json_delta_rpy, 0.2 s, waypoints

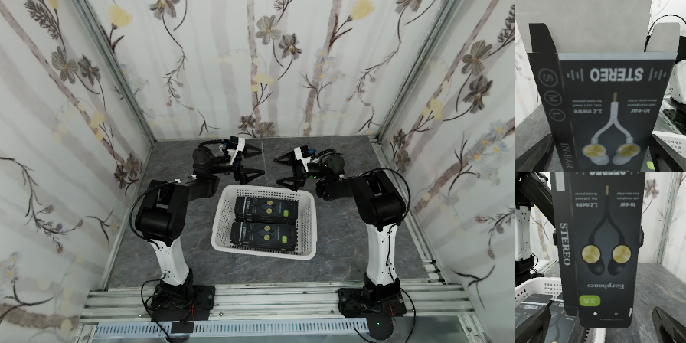R 375 -8 206, -8 99 9, 100 8 -3, 94. L 367 57 265, 5 -100 8, -100 -5 1, 90. Camera -155 44 883, 61 3 -79, 2 -100 -2

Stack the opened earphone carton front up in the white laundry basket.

{"right": {"position": {"x": -4.5, "y": 6.6, "z": 0.1}, "rotation": {"roll": 0.0, "pitch": 0.9, "yaw": 1.0}, "grip": 1.00}, "left": {"position": {"x": -2.5, "y": -4.8, "z": -2.3}, "rotation": {"roll": 0.0, "pitch": 0.5, "yaw": -0.5}, "grip": 0.92}}
